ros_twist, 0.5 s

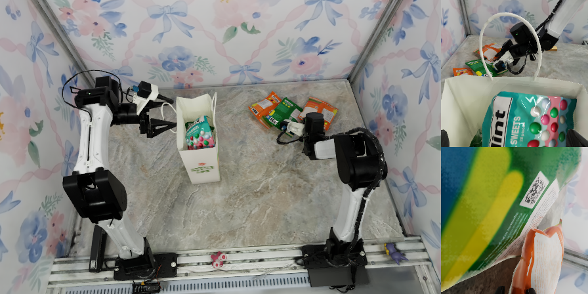R 514 -328 28, 82 -24 -52, 51 -12 85, 16. L 379 184 325, 13 -96 -26, -99 -14 1, 83. Camera -103 46 970, 49 0 -87, -5 -100 -2

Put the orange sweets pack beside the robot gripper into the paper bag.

right_twist: {linear: {x: 0.000, y: 0.000, z: -0.001}, angular: {x: 0.00, y: 0.00, z: -0.01}}
right_gripper: {position: 0.008}
left_twist: {linear: {x: 0.000, y: 0.000, z: 0.000}, angular: {x: 0.00, y: 0.00, z: 0.00}}
left_gripper: {position: 0.081}
